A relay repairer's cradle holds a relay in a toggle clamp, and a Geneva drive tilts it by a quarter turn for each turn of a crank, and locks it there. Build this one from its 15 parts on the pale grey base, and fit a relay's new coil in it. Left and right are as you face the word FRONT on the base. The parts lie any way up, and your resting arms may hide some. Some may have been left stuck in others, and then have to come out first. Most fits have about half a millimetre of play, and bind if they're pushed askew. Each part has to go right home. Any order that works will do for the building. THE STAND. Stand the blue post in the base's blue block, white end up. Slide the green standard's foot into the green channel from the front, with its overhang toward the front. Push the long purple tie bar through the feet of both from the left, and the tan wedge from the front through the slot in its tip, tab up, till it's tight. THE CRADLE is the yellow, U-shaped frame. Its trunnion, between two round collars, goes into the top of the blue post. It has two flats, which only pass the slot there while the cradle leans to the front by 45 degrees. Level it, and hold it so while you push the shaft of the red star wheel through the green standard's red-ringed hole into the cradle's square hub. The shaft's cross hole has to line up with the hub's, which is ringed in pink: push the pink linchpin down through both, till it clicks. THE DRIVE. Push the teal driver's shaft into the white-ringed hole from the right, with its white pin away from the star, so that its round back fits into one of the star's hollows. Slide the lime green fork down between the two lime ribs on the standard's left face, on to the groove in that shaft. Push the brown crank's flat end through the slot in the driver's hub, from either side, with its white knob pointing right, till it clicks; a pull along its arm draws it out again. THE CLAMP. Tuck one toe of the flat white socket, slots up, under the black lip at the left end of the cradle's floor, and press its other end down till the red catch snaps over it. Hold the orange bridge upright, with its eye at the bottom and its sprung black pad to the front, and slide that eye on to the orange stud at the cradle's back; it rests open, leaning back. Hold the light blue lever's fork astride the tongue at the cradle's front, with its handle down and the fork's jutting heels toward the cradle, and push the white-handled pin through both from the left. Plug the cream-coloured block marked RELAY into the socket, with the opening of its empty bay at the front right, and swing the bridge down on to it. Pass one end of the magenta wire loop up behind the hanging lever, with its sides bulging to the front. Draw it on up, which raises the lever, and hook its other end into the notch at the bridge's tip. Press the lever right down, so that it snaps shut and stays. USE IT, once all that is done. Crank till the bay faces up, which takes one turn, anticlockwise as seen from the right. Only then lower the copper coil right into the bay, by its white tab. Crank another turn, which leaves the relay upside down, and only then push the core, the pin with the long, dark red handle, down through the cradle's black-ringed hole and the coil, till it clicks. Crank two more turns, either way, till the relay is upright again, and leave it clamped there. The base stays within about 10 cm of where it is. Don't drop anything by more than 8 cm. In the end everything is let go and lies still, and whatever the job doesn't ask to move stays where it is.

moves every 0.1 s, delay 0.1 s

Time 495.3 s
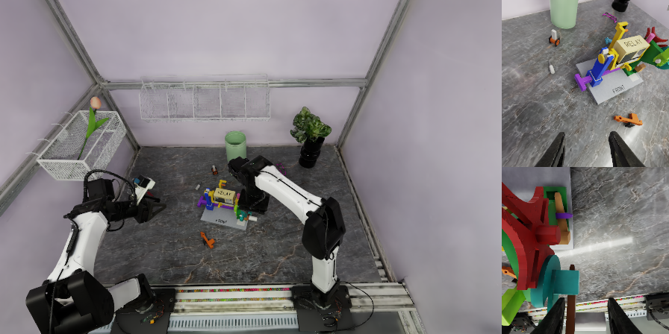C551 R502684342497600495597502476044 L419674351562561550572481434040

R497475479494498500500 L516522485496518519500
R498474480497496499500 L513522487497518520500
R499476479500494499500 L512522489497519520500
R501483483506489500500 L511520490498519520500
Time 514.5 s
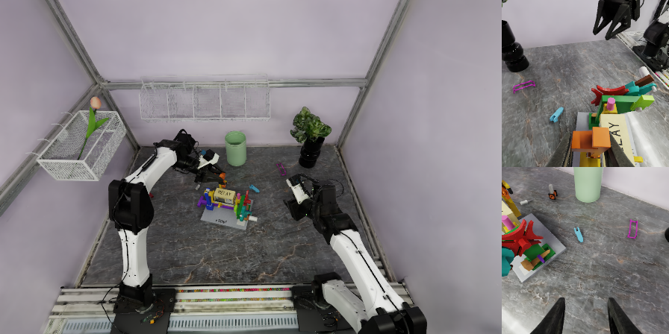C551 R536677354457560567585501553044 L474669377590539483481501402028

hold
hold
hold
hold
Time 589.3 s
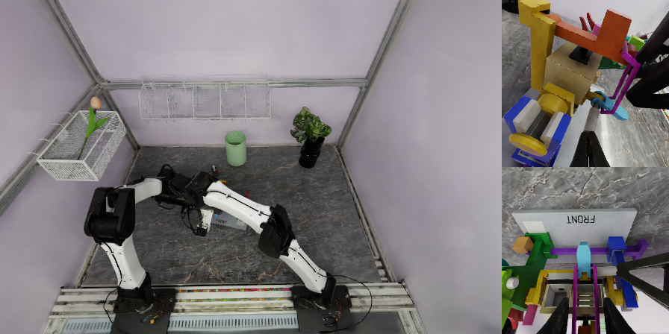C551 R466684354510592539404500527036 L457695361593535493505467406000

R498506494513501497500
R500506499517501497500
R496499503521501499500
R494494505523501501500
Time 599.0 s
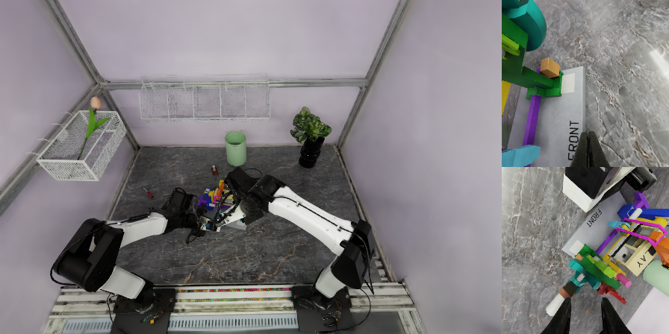C551 R494674341474593525457466583032 L470706341576564512477543412000

R503482489487508531500 L516498515534499506500
R502484489487508531500 L517496515535499505500
R502484489487508532500 L518493517535498504500
R500486489488507532500 L520492518536498503500
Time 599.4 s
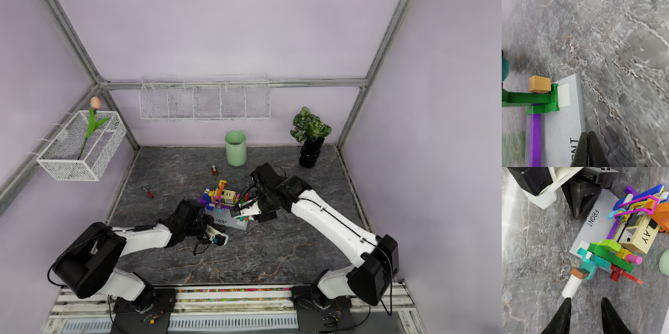C551 R503673340458589519478469593032 L476710338572565524468562428000

R498487489489507532500 L521493519535497503500
R496488490490507532500 L523497519533497505500
R495489491490507532500 L525498520532497506500
R493490492491506531500 L527495523526498507500
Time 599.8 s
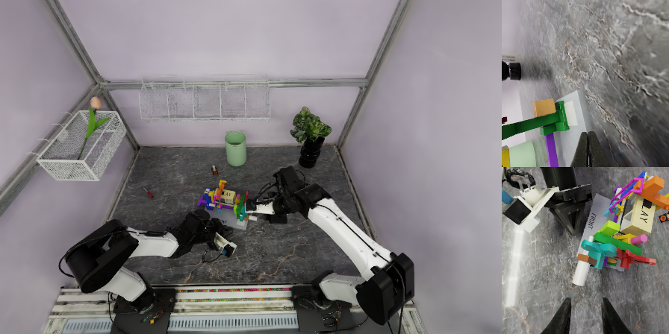C551 R510676338442580517498478598032 L483712337570561537461576449000

R490490494493505530500 L527492524520498507500
R487488494495502526500 L524487526515498505500
R487489495496502525500 L515488521511497502500
R487489496497502524500 L503497513506496502500
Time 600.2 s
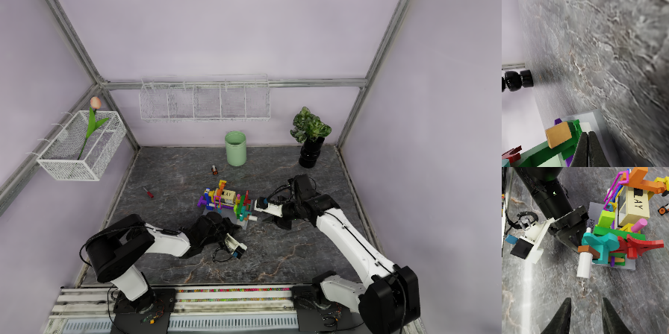C551 R512680337430570517513489599032 L492712341568559545454581463000

R489491496497502522500 L498502508504496502500
R487487497499500519500 L499500507503497501500
R487486498500499517500 L500500507503497501500
R487487497501499515500 L500499507503497500500
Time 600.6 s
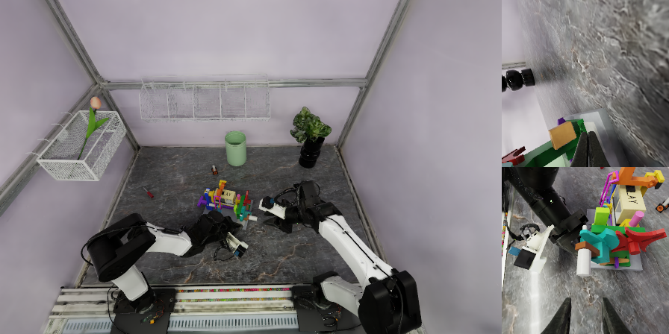C551 R513683337423562518521498598032 L492712342566559546453581464000

R489489496500500514500 L501498506503498500500
R489490496500500514500 L502496505503498499500
R490489497500499513500 L503494504503499498500
R489487497501498511500 L503494503502500498500
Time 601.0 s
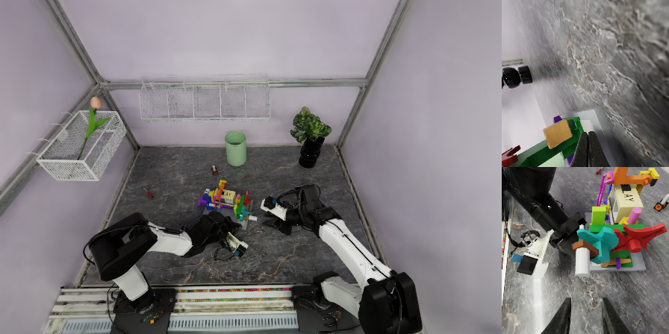C551 R513685337421558520526502597032 L491713343564560548452580464000

R489484497503496510500 L503496502
R488484496503495509500 L502498501
R489485495503495508500
R490486494503495508500
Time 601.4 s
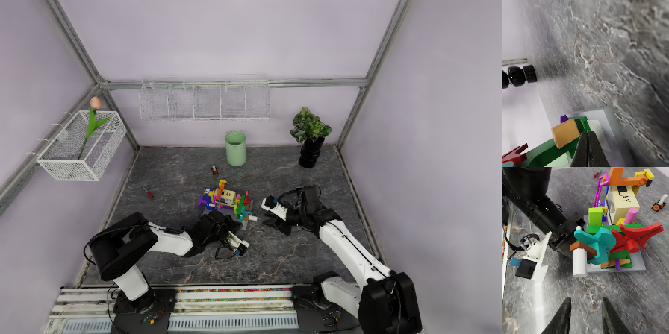C551 R513685337420556521527503596032 L492712344565558550454582465000

R490486494503495508500
R491488495502496507500
R493491496502497505500
R496495498501498503500
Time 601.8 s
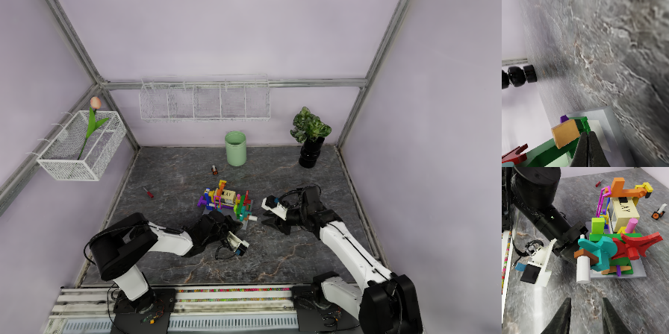C551 R511682337416551520525503597032 L492712344565558550454582465000

R497498498
R498500498
hold
hold
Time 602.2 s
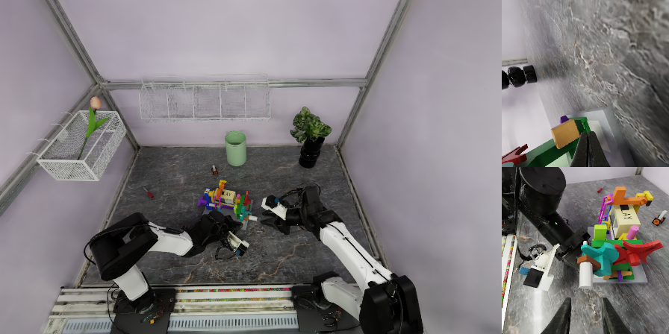C551 R510681336415549519523503597032 L492712344565558549454582465000

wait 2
R495502502501500499490 L500503500
R490504505502501499490 L500506500501500499500
R487505507502501499495 L500509500
R488507510502503498500 L499510500
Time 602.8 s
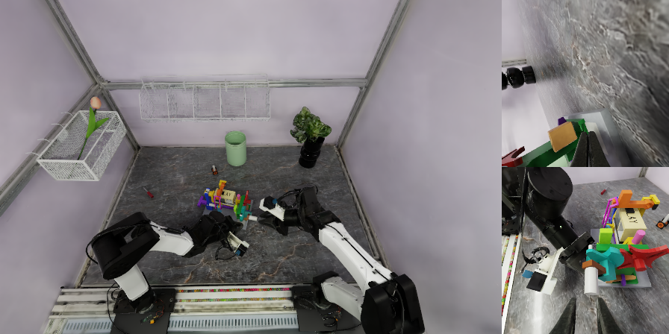C551 R508681335414548517521502598022 L493713344565558549454582465000

R489509512501503498500 L498510498500500500500
R490509512501504498500 L497509497
R494508511501504498500 L497506498499500501500
R495507509501504498500 L496506497
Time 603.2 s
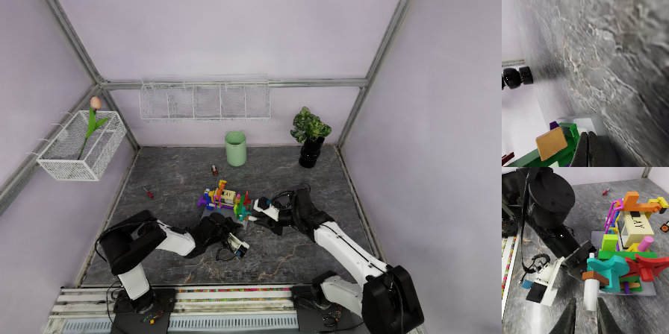C551 R503683336414548517520502598022 L493716344565558549454582465000

R495507509500503498500 L495508496498500502500
R494508508 L494510495498500503500
R496507508500502498500 L493512494497500504500
R499504507 L492515493496500505500
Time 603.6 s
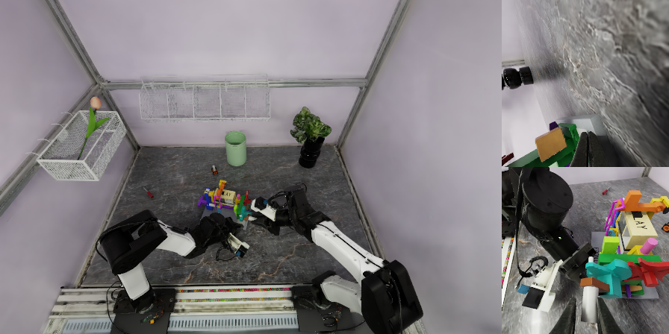C551 R501684337414548517521502598022 L493716344565558549454582465000

R501503507501503499500 L491514493496500505500
R501504506500503498500 L491514493496500505500
R501504506500503498500 L492514493496500505500
R501504506500502498500 L492515493496500505500
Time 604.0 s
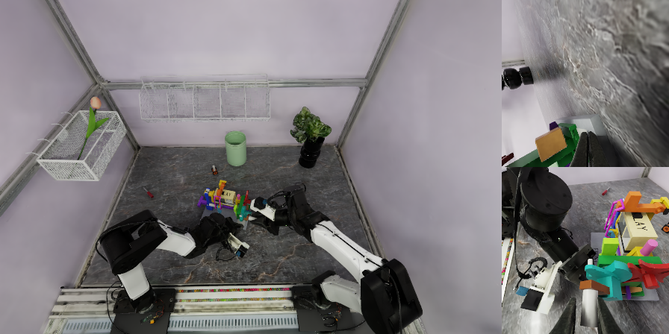C551 R501684337414548518521502598022 L493716344565558549454582466000

R501503505 L492514493496500505500
R501502504 L492514493496500505500
R501499503 L492514493496500505500
R500498502 L492514493496500505500
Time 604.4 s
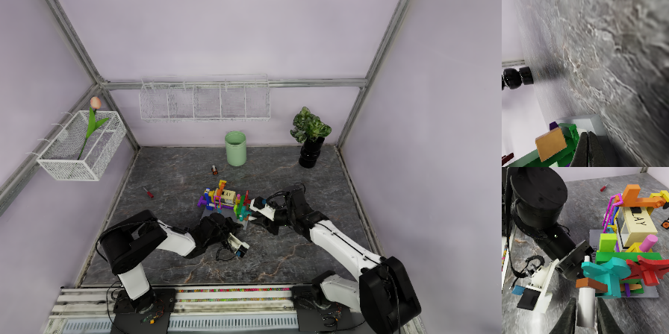C551 R501685338415550518522502597022 L493716344565558549454582466000

R500498502 L492513494496500504500
R500498502 L493512494497500504500
R500498502 L493512494497500504500
R500498501 L494512494497500504500
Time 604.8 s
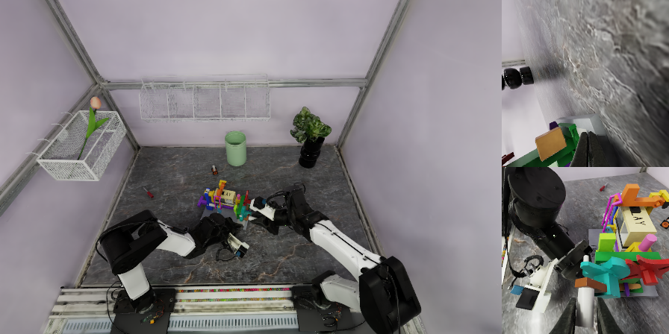C551 R501686338415550519523502597022 L493716344565557549454582466000

R499497501 L493511495497500504500
R499497501 L494511495496500504500
R500497501 L494511495496500504500
L494511495496500504500
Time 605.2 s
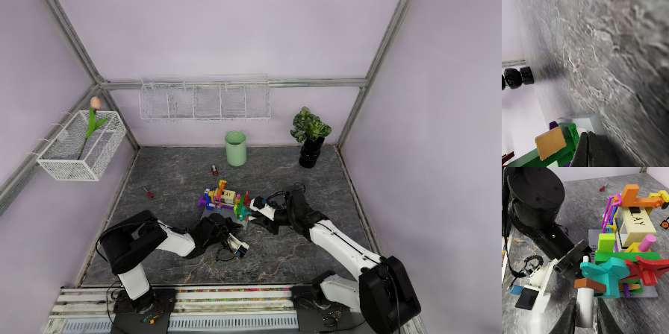C551 R501685338415550519523502597022 L493716344566557549454582466000

L494511495496500504500
L494511495496500504500
L495511495496500504500
L495511495496500504500
L494511495496500504500
L494511495496500504500
R499500499500500500495 L495511495497500504500
R499500499500500500495 L495511495497500504500
R500500499500500500490 L495511495496500504500
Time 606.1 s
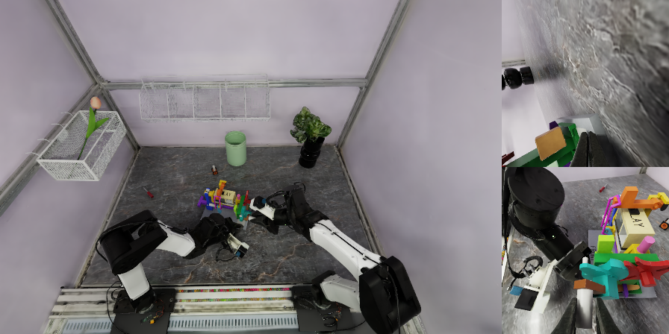C551 R501685338415550519523501597019 L493716344566557549454582466000

R501500500500501500491 L494511495496500504500
R500500500500500500493 L494511495496500504500
R500500500500500500495 L494511495496500504500
R500500500500500500495 L495511495496500504500
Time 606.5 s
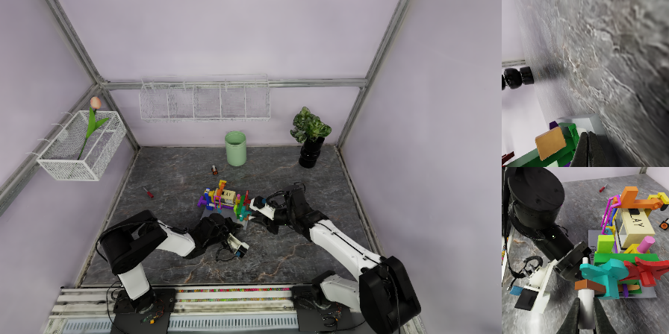C551 R501685338415550519523501597014 L493716344566557549454582466000

R500500500500500500505 L494511495496500504500
L494511495497500504500
R500504497501501500500 L494511495496500504500
R500508495502502500500 L494511495496500504500
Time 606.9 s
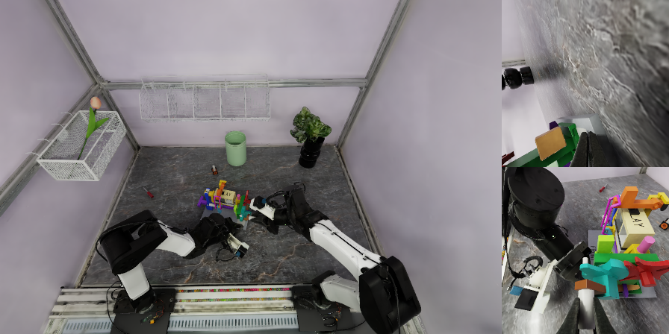C551 R501685338415550519523501597015 L493716344566557549454582466000

R499514493 L494511495496500504500
R498520491 L495511495496500504500
R498524494 L495511495496500504500
R499526497 L494511495496500504500
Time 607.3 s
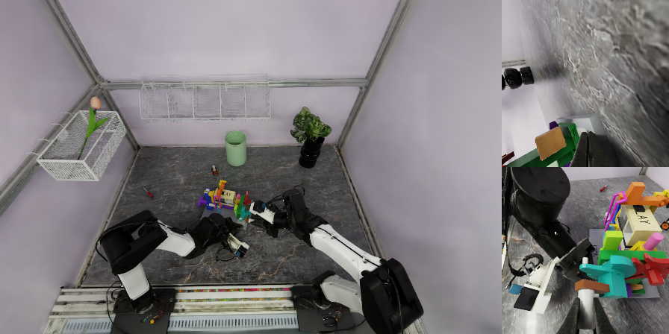C551 R501688336415549520523499597015 L493716344566557549454582466000

R501525503499501500500 L494511495497500504500
R502526507 L495511495497500504500
R504524512 L495511495496500504500
R504520513501500501500 L494511495496500504500
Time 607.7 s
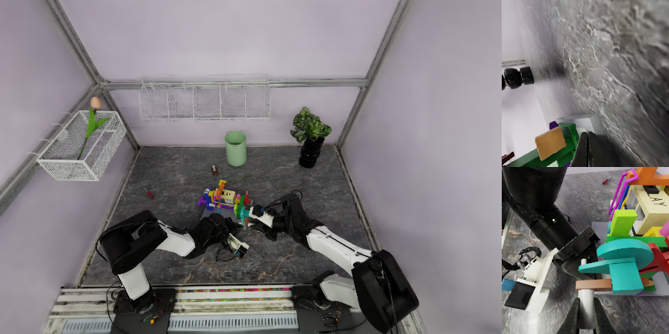C551 R500695336415550519522501597015 L493716344566557549454582466000

R505514517503500501500 L494511495496500504500
R505510520504499502500 L494511495496500504500
R505505522503499501500 L494511495496500504500
R506501524503499501500 L494511495496500504500
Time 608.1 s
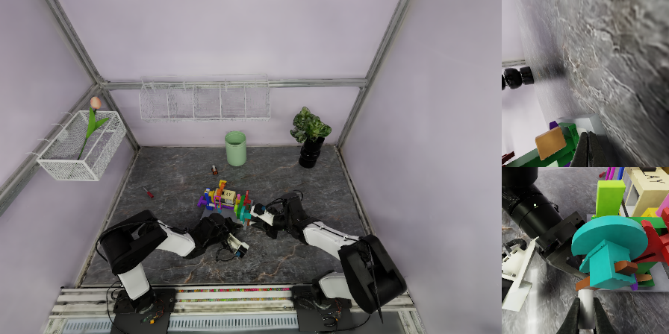C551 R502700341415550519523502597015 L493716344566557549454582466000

R506497522501499500500 L495511495496500504500
R507495518 L495511495497500504500
R506491514498498501500 L494511495496500504500
R505491509497497501500 L494511495496500504500
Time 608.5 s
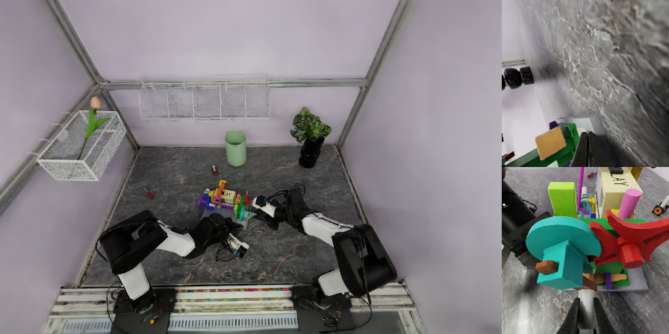C551 R504699350416550522525498597015 L493716344566557549454582466000

R503493503496497501500 L494511495496500504500
R503495500495498500500 L494511495496500504500
R502493500496499501500 L495511495496500504500
R501488501497499502500 L495511495496500504500
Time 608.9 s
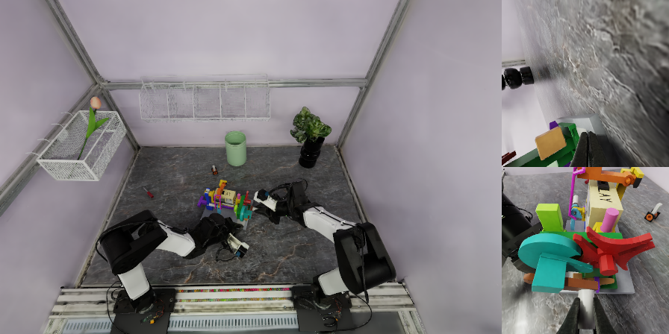C551 R505695353416549521524499597015 L493716344566557549454582466000

R501485500497499502500 L494511495496500504500
R500482498498499503500 L495511495497500504500
R499481495498498502500 L494511495496500504500
R497479493499497503500 L494511495496500504500
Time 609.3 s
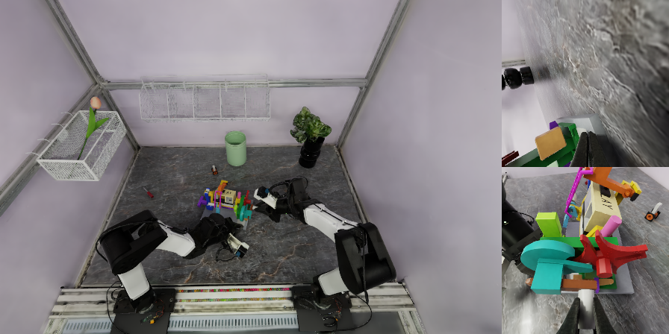C551 R505693353416550520524502597015 L493716344566557549454582466000

R498480492500498501500 L494511495496500504500
R498481490 L494511495496500504500
R499483490500499500500 L494511495496500504500
R500486491 L495511495496500504500
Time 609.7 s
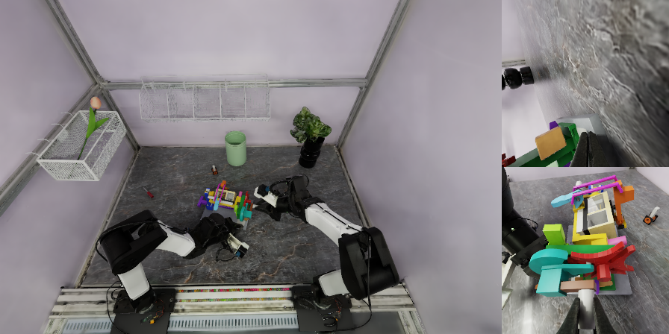C551 R505689352416550520524501597015 L493716344566557549454582466000

R500492493 L495511495496500504500
R500497495 L494511495496500504500
R501498497 L495511495496500504500
R501498497 L495511495496500504500
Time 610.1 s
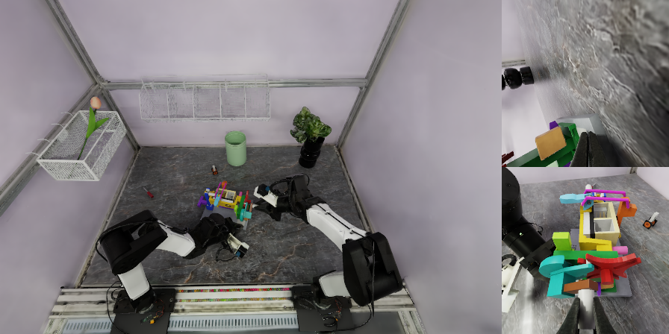C551 R505686351415550520523501597015 L493716344566557549454582466000

R501498497 L494511495496500504500
R501499497 L494511495496500504500
R501499497 L495511495496500504500
L495511495497500504500
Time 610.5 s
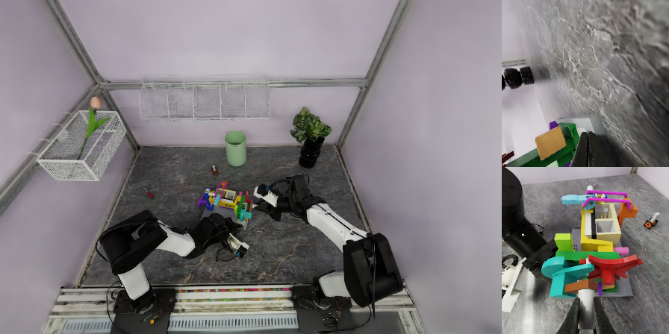C551 R505686351415550519523501597015 L493716344566557549454582466000

L494511495496500504500
R500502499 L494511495496500504500
R500503499 L494511495496500504500
R500503500 L495511495496500504500
R501502500 L495511495496500504500
R500502500 L494511495496500504500
R500502500 L494511495496500504500
R500502500 L495511495497500504500
R500500495 L494511495496500504500
R500497489498500501500 L494511495496500504500
R500497486498501500500 L494511495496500504500
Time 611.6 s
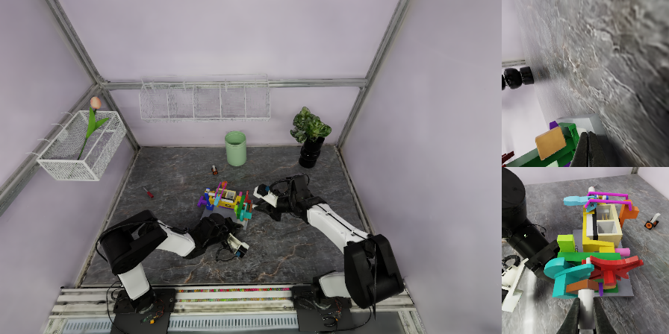C551 R504685350415550519523501597014 L493716344566557549454582466000

R500497485 L495511495496500504500
R499501483 L495511495496500504500
R499503482 L494511495496500504500
R500504487499503499500 L494511495496500504500
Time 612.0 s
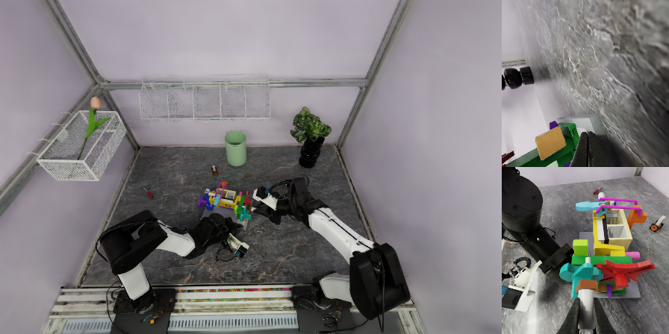C551 R503683345415549518522502598014 L493716344566557549454582466000

R500506489500503499500 L495511495496500504500
R499506491501503500500 L495511495496500504500
R499506492 L495511495497500504500
R500507493 L495511495496500504500
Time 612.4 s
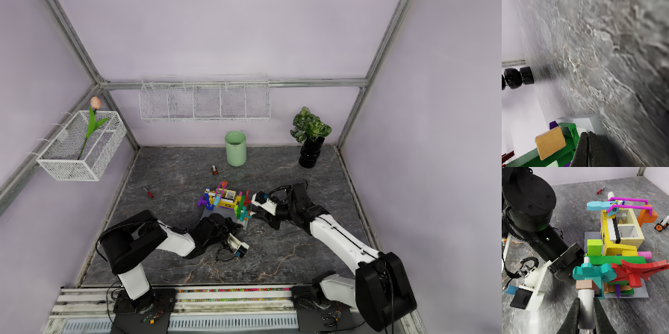C551 R502683341415549519522501598014 L493716344566557549454582466000

R500508494 L494511495496500504500
R500509493 L494511495496500504500
R500510493 L494511495496500504500
R500509494 L495511495496500504500
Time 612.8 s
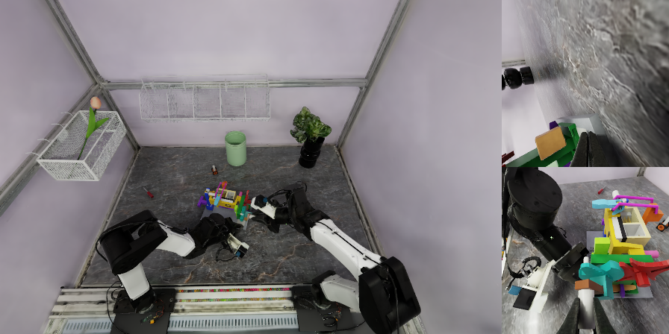C551 R502684339415549520523501597014 L493716344566557549454582466000

R501507496 L494511495496500504500
R501506497 L494511495496500504500
R502505498 L494511495496500504500
R502505498 L495511495496500504500
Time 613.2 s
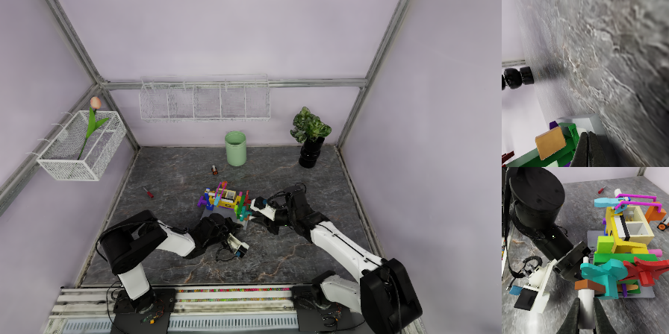C551 R502685338415549520523500597014 L493716344566557549454582466000

R502505498 L495511495496500504500
R502505498 L494511495496500504500
R502505498 L494511495496500504500
R501505498 L495511495496500504500
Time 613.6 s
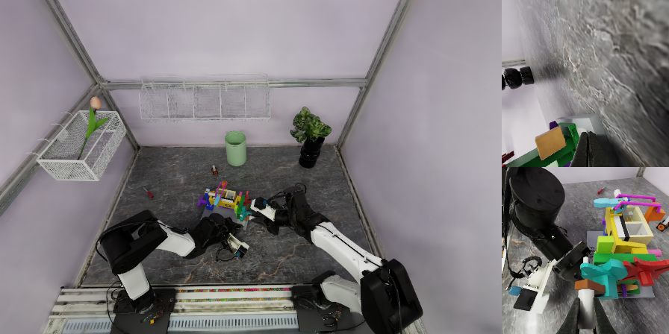C551 R502685338415548521524500597014 L493716344566557549454582466000

R501505498 L495511495496500504500
R501504499 L494511495496500504500
R502504499 L495511495496500504500
R501503500 L495511495496500504500
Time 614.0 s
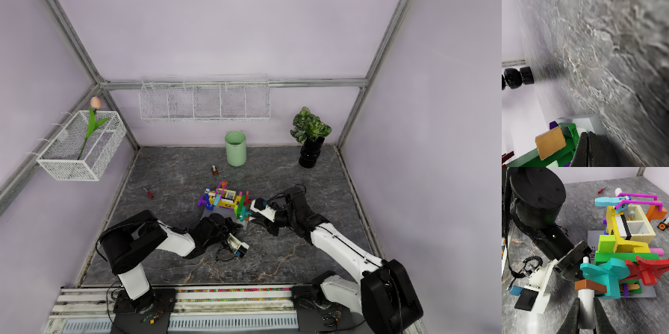C551 R501685338415548521524500597014 L493716344566557549454582466000

R501503499 L495511495496500504500
R501502499 L494511495496500504500
R501502499 L494511495496500504500
R501502499 L495511495496500504500
R501502499 L495511495496500504500
L494511495496500504500
L495511495496500504500
R502501500499499500514 L496502496498500503500
R503501501499499500511 L498493498499500501500
R501499502501499501507 L491490494498499501500
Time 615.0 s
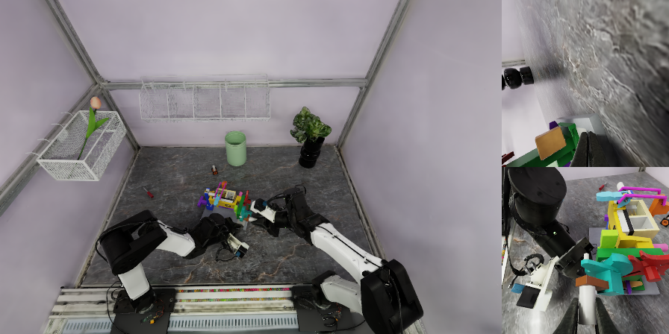C551 R502687336416551519524504597022 L492716343565558549454582466000

R497492505505498503500 L485486492498499501500
R495489506506498503500 L476480491500494499500
R494488508507498504500 L470474495502489496500
R494487508508498504500 L482461506507488491500
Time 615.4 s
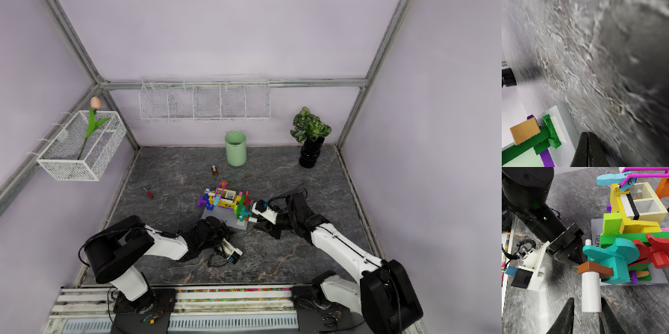C551 R504690335417553518526507596026 L484719336559567544447574459000

R494486508508498504500 L482455515506484488500
R494487507507498504500 L483447522506480485500
R495489506506498503500 L486445524506481483500
R496491504504498503500 L486441526506479481500
